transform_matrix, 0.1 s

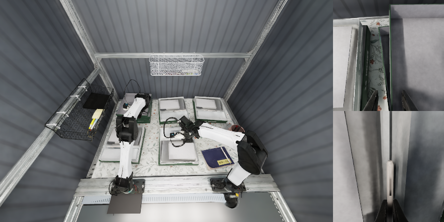R 285 -62 72, 22 12 -97, 98 2 22, 7. L 463 335 113, 5 64 -77, 100 -8 0, 29. Camera -46 68 798, 63 0 -78, -1 -100 -1
right matrix: -0.046 0.975 0.217 0.285 0.993 0.021 0.118 -0.062 0.111 0.221 -0.969 0.072; gripper: 0.007
left matrix: 0.064 0.997 0.054 0.463 0.763 -0.083 0.641 0.335 0.643 0.000 -0.766 0.113; gripper: 0.029

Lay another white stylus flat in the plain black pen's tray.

right matrix: -0.045 0.975 0.217 0.286 0.993 0.021 0.113 -0.063 0.105 0.221 -0.970 0.074; gripper: 0.000
left matrix: 0.065 0.997 0.053 0.462 0.763 -0.083 0.641 0.335 0.643 -0.001 -0.766 0.113; gripper: 0.030
